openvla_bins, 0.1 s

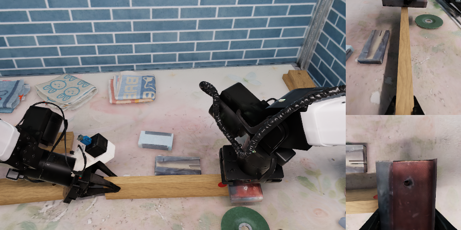R 143 122 597, 1 45 89, 100 -3 1, 62. L -123 146 611, 87 34 36, 5 66 -75, 18. Camera 561, 3 -75 -66

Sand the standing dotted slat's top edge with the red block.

133 120 123 127 125 132 60 128 128 128 128 128 128 0
